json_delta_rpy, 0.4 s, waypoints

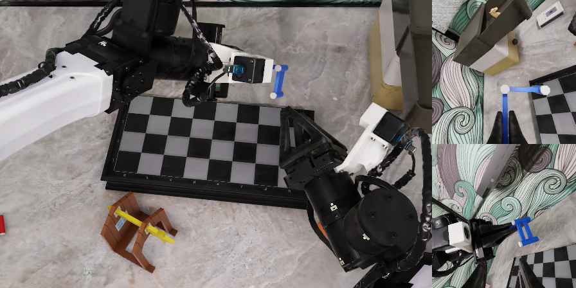R 304 -107 228, 93 37 10, 29 -53 -80, 35. L 408 -59 211, 27 -87 -42, -72 10 -68, 5. Camera -24 -11 731, 50 1 -87, 1 -100 -1

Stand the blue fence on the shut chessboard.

{"right": {"position": {"x": -1.3, "y": -1.1, "z": 3.0}, "rotation": {"roll": 0.9, "pitch": 0.1, "yaw": -0.8}, "grip": 0.36}, "left": {"position": {"x": 0.3, "y": -6.4, "z": -37.9}, "rotation": {"roll": 10.0, "pitch": 17.5, "yaw": 5.5}, "grip": 0.00}}
